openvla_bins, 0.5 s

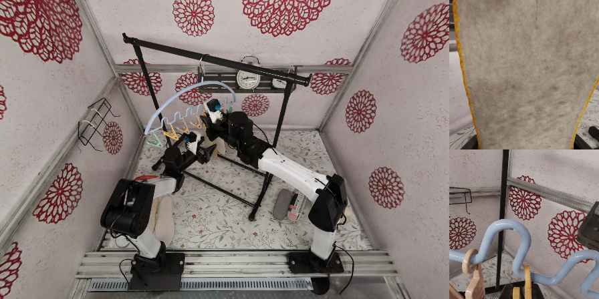R -75 -122 695, -70 -54 47, 71 -62 34, 14. L -70 -31 821, 70 -59 41, 71 53 -46, 63. Camera 865, 0 -64 -77

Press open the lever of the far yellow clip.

128 128 128 128 128 128 15 119 155 145 110 113 132 161
